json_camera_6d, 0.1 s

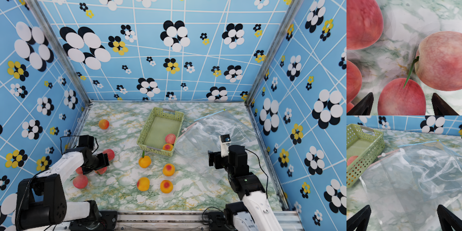R 216 169 802, -12 -26 96, 99 -12 9, 92. L -387 266 897, -3 45 89, 93 -33 19, 81. Camera 904, 0 -63 -77
{"right": {"position": [0.216, 0.169, 0.802], "rotation": [-0.091, -0.959, -0.268, 0.988, -0.120, 0.095], "gripper": 0.092}, "left": {"position": [-0.387, 0.266, 0.897], "rotation": [-0.378, -0.833, 0.405, 0.926, -0.327, 0.191], "gripper": 0.081}}

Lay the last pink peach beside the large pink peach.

{"right": {"position": [0.216, 0.169, 0.802], "rotation": [-0.090, -0.959, -0.268, 0.988, -0.120, 0.095], "gripper": 0.092}, "left": {"position": [-0.384, 0.269, 0.880], "rotation": [-0.396, -0.802, 0.446, 0.918, -0.340, 0.205], "gripper": 0.082}}
